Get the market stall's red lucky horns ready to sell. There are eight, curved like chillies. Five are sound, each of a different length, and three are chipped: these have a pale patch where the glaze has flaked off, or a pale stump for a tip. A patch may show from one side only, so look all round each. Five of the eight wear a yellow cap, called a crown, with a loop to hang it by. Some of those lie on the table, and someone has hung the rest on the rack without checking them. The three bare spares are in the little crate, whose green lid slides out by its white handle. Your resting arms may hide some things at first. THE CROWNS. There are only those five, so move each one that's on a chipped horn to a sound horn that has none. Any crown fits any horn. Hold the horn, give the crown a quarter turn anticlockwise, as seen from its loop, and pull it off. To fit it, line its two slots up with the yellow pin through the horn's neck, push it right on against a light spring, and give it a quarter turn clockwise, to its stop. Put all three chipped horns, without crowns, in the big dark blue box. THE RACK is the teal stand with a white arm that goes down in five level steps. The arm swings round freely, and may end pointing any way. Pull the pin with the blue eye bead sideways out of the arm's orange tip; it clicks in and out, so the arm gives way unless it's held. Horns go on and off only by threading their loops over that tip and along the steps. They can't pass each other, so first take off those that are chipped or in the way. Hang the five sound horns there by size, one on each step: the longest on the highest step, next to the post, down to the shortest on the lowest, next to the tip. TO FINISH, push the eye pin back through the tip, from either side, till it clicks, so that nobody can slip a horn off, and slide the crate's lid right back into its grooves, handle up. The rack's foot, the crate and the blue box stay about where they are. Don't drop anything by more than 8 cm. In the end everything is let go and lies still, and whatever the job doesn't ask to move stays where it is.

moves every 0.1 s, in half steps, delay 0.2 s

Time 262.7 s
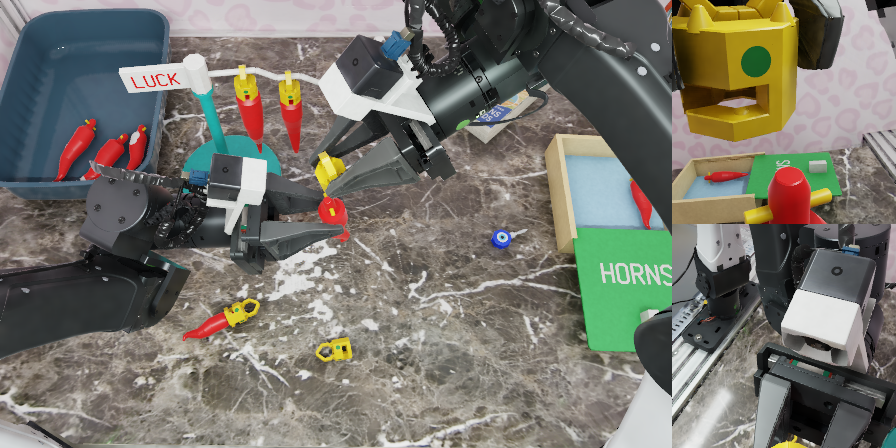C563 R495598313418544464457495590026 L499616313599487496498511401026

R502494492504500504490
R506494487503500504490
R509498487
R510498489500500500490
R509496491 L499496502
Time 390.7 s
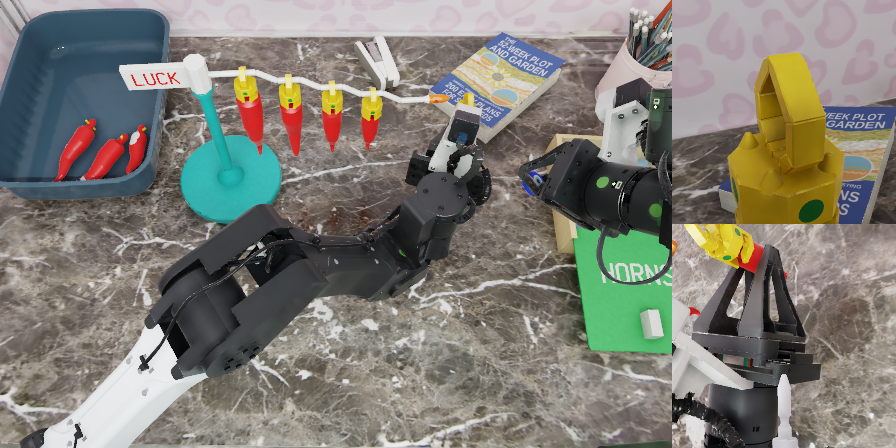C563 R555629335464570561582555485025 L543650368532502595595501468021

L497496501
L501496498
L501496498
L500496500
L501496498
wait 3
L500496500
L500496500
L492494498
L487494498501500498490
L483494498
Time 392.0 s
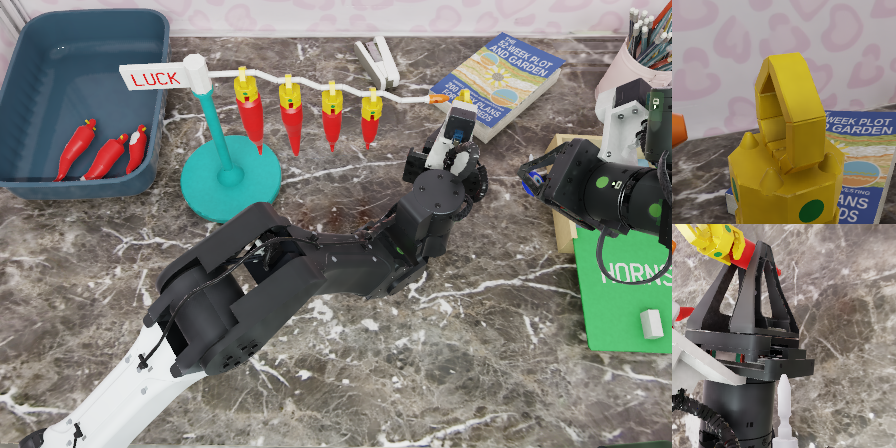C563 R555629335464571561582555485025 L542650369531501595595500469021

L482494500
L480498504
L479500505
L482500505
L489498504
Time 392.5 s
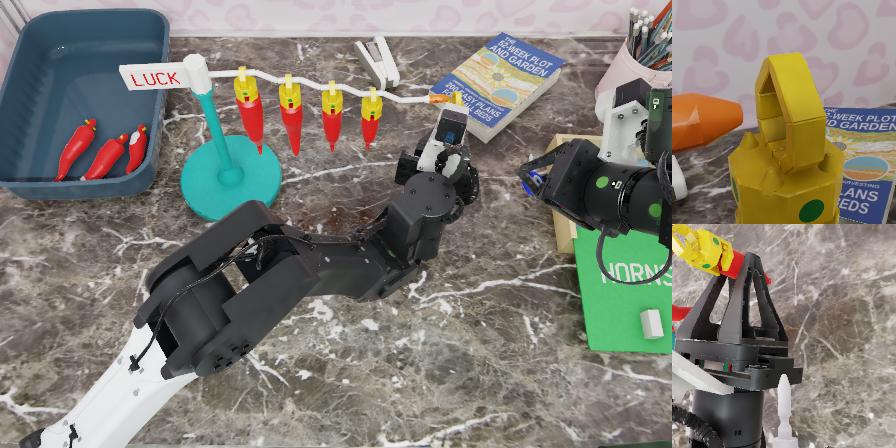C563 R555629335464571561582555485025 L540650368531501595595501469021

L496496503
L501494503
L501494503
L501496503
L501498503
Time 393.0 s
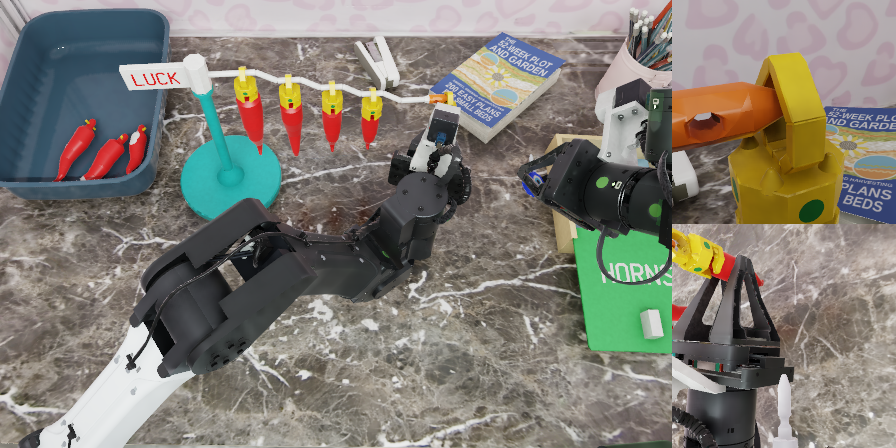C563 R555629335464571561582555485025 L537650368530501596596500470021

hold
hold
hold
hold
hold
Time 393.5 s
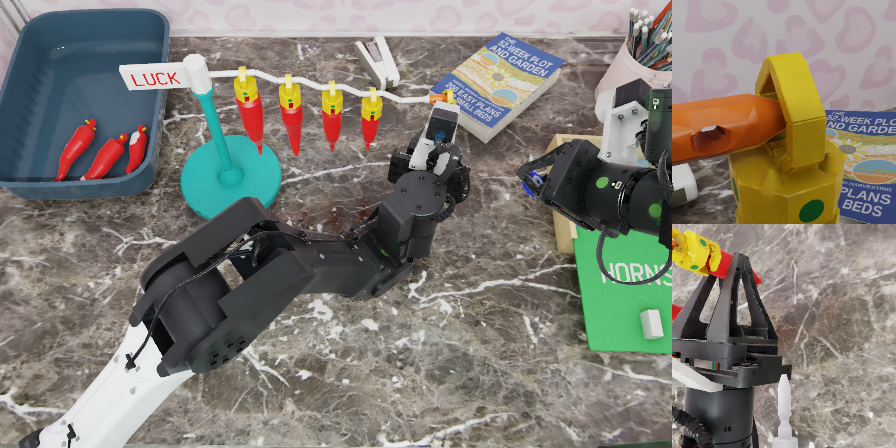C563 R555629334464571561582555485025 L537649369530500595595500470021

L498498499
L493496501
L483496498
L474494498
L470492498
L470492497
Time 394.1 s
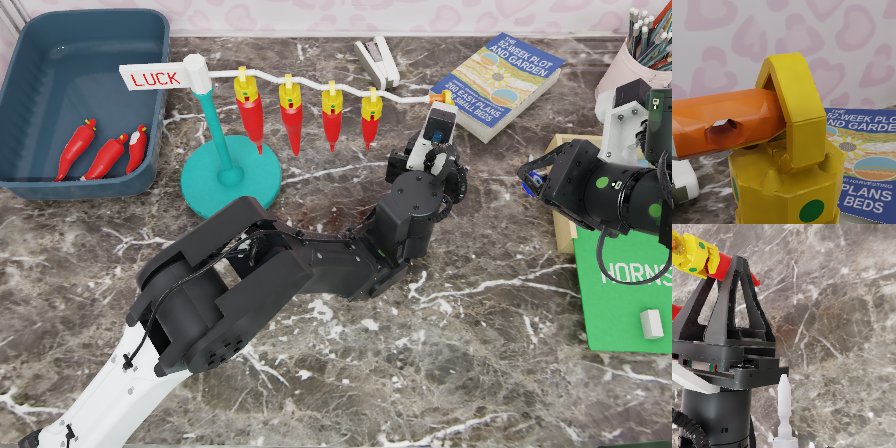C563 R555629335464571561582555485025 L536650368531501595595500469021

L481492497
L486496497
L487498500
L484502501
L481502502
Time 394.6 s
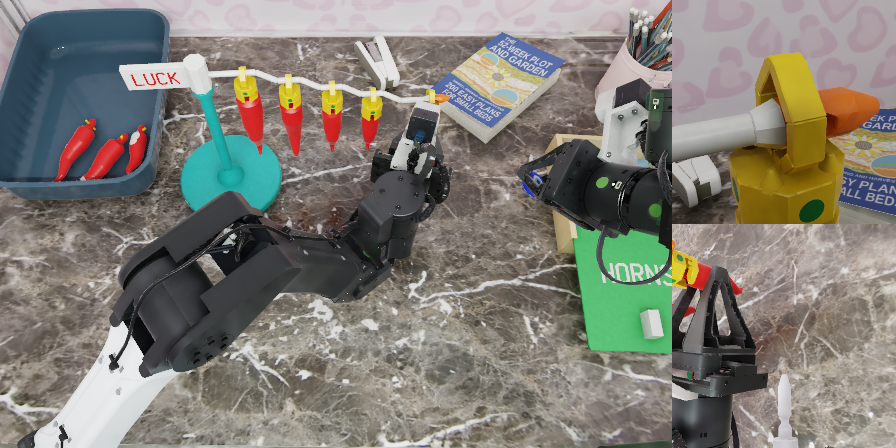C563 R555629335464571561582555485025 L531649368531501595595500469021

L481500502
L486498502
L493496501
L498496499
hold
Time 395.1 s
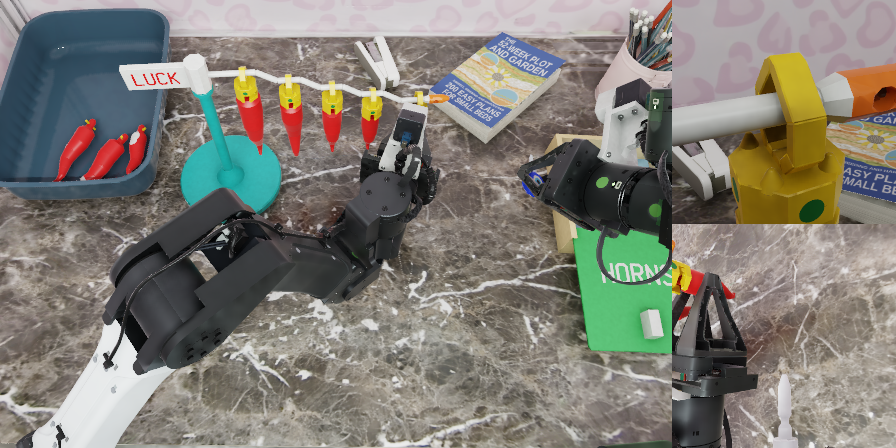C563 R555629335464571561582555485025 L527650369530501595595500470021

hold
hold
R479496516507492504490 L501498498499498502490
R459492533515486510490 L502498496497496501490
R437496547517478515490
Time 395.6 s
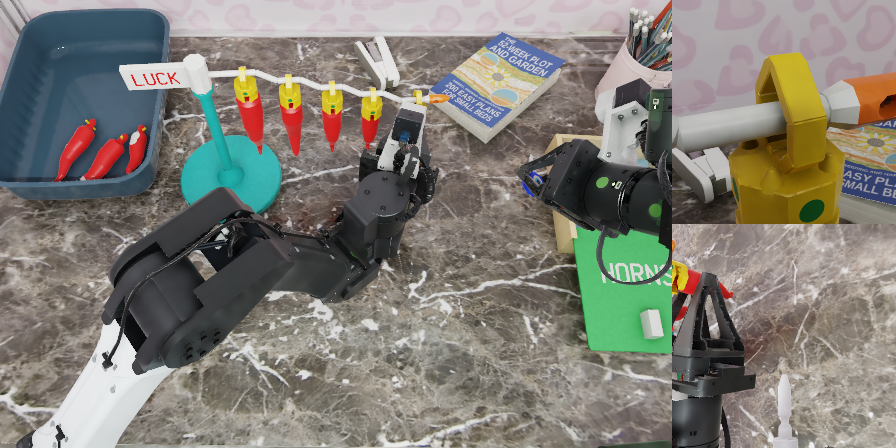C563 R555630335464571561582555484025 L527650369531500595595500469021

R417498550520470519490
R413502546517468520490 L500508500
R413508542515468519490 L500510500
R418510535514470518490 L503508499
R430508528513474515490 L503506499
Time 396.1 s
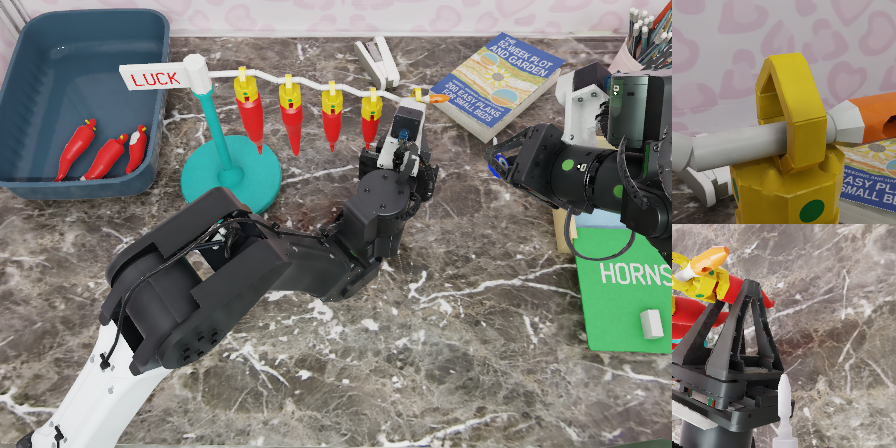C563 R545632343452565560579561497025 L527649369530500595595499470021

R446506529510480512490 L504502500
R459500529509484509490 L504498500
R465500530505488507490 L504498500
R473492527506490505490 L504496502
R477488524507492504490 L502496501
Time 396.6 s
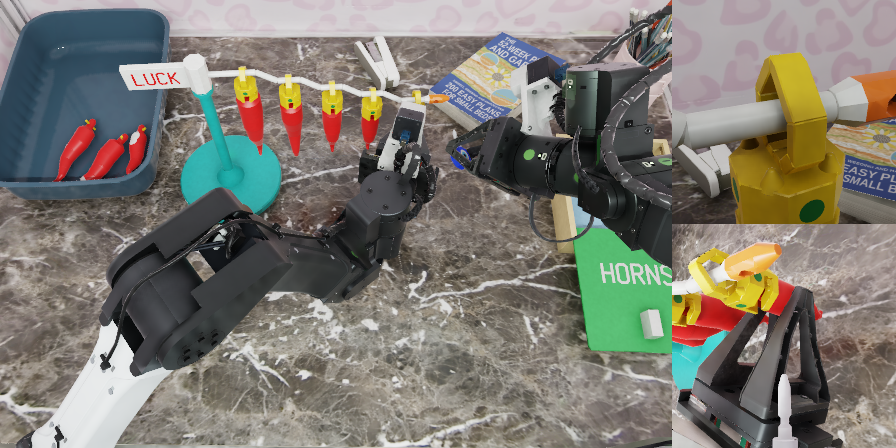C563 R536636349443561555575566505025 L527650368529502596596500471021

R480490519505492503490
R482492514505492503490
R482496514504492502490
R483496512504492502490
R483494516504492502490
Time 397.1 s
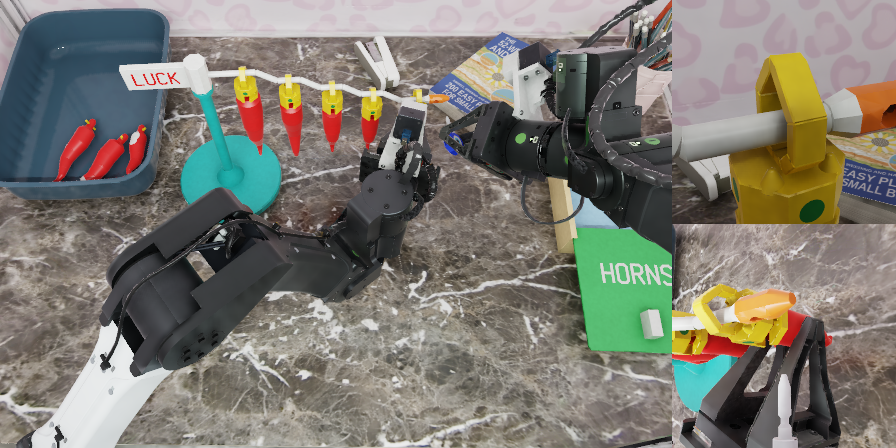C563 R535636354442560555575566506025 L527649369529502596596500471021

R485496508504492502490
R486498502504492502490
R487498496504492502490
R488498496504492502490
R488498496504492502490
